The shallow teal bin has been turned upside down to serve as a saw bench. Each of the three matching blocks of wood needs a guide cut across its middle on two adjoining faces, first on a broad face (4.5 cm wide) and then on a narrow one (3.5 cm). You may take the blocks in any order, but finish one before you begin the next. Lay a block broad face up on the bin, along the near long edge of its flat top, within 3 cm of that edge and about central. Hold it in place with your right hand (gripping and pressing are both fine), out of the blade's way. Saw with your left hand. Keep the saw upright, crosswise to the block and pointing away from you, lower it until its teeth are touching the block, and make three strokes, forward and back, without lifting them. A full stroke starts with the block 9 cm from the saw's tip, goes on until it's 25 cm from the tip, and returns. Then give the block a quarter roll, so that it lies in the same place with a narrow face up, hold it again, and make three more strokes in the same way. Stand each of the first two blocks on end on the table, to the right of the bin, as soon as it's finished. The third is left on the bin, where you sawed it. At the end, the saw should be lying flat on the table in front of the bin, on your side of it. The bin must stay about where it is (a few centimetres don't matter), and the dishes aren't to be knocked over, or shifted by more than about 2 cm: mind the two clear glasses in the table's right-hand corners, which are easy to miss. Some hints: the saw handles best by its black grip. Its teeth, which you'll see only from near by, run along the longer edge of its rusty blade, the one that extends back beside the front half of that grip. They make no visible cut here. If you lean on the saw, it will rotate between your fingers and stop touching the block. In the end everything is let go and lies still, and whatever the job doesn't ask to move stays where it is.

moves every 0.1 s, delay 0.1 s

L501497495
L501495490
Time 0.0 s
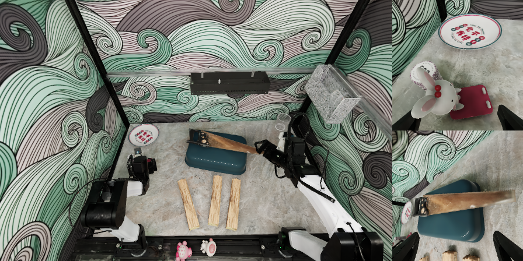C548 R574673374474554580577562483094 L422708382470551581595507531093

L502490483
L502485480
L506474475
L510468470
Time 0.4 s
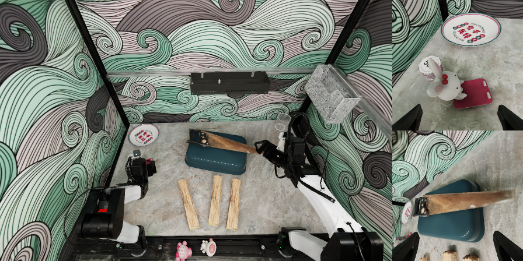C548 R574673374474554580577562483094 L422705377471551581595506530093

L519456475498500500500
L524451481496499500500
L528465498490500500500
L527477511487501500500
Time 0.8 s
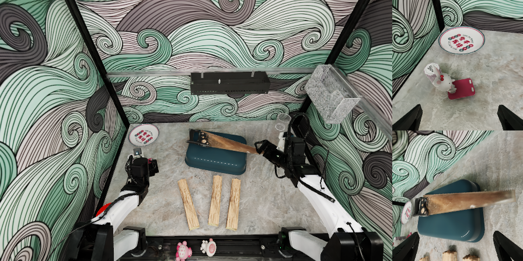C548 R574673374474554580577562483094 L432688373475549584596504526093

L526492517484501500500
L517501510487500501500
L519498512489501500500
L521494516490502500500
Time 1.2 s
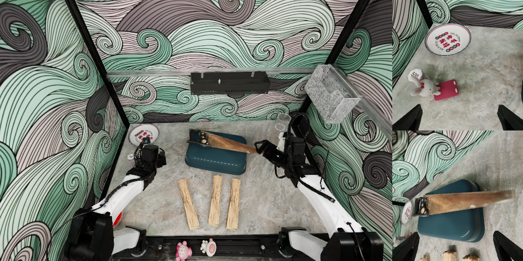C548 R574673374474554580577562483094 L440687378478559577597507522093

L529489525490503499500
L523490520493502499500
L525493517492503499500
L527495517490504499500
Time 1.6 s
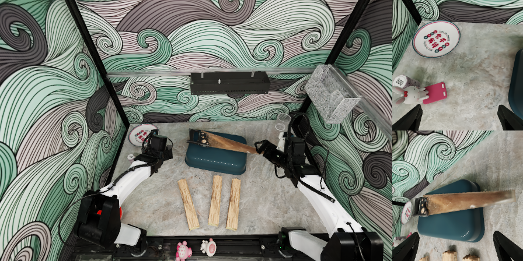C548 R574673374474554580577562483094 L448685385481566572598508518093

L534493523489505498500
L527494517491504498500
L526496514491504499500
L528498514489504499500
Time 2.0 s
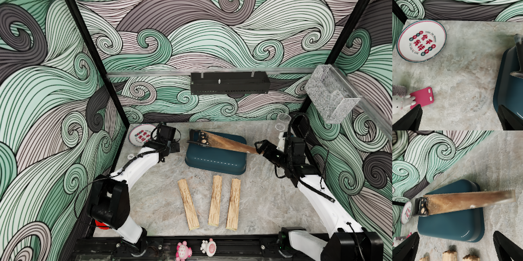C548 R574673374474554580577562483094 L458684392486573567599508513093

L536497521488506498500
L528498515491505498500
L527500511490505499500
L528501510489505499500
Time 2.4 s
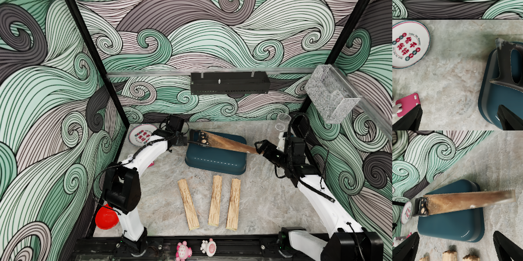C548 R574673374474554580577562483094 L467683399490578562599507507093

L536498518489506499500
L529500511491505499500
L527504508490505499500
L527506507489505499500
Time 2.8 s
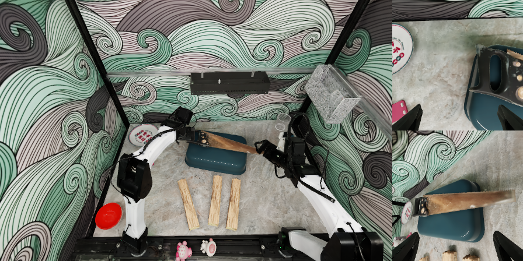C548 R574673374474554580577562483094 L478683406495583555600506501093

L531505512490506498500
L528507507490506499500
L518513501491504500500
L509515500492503501500
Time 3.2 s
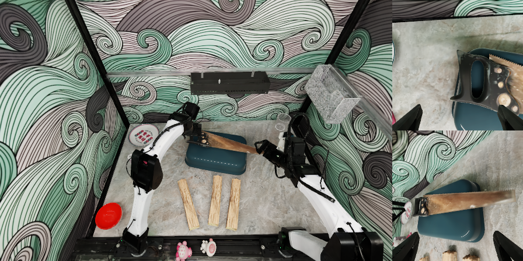C548 R574673374474554580577562483094 L486683412500586551600503496093

L504516500494502501500
L503514502496501501500
L503510503
L503507504
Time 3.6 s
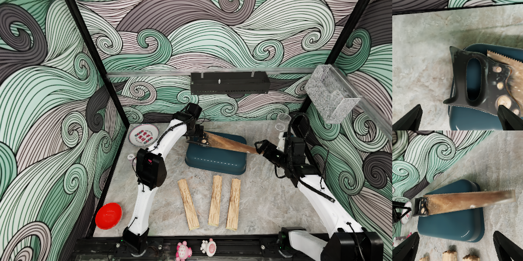C548 R574673374474554580577562483094 L488689413500589546600503494093

L503506505
L502506505499501500500
L502507506
L502505505
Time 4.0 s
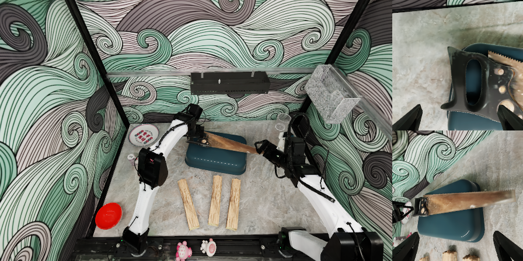C548 R574673374474554580577562483094 L489691414500589545600503494093

L502502503
L503499503
L502498503
L502498503
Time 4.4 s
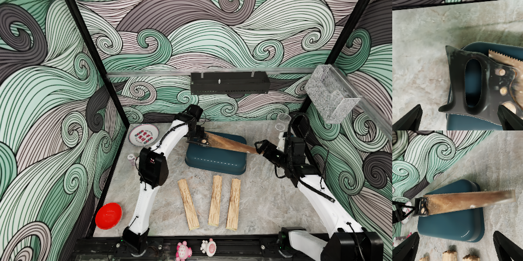C548 R574673374474554580577562483094 L489692414500589545600503494093

L502498503
L502498503
L501500501
hold
